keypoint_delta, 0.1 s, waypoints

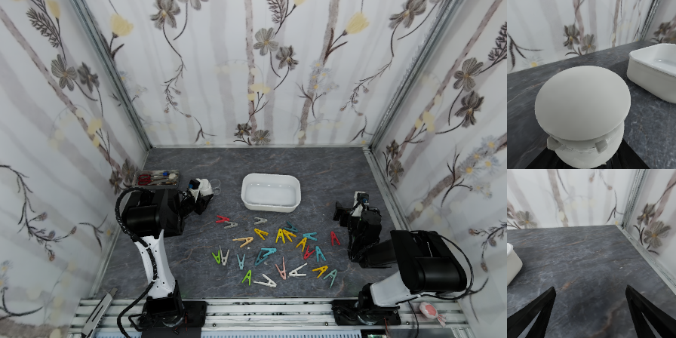R 380 809 481, 9 32 94, 100 0 -10, 94. L -201 860 571, 56 30 77, 81 1 -59, 47. Camera 891, 0 77 64, 100 0 0

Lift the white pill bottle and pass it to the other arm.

R500500500 L498458498489499507515500489
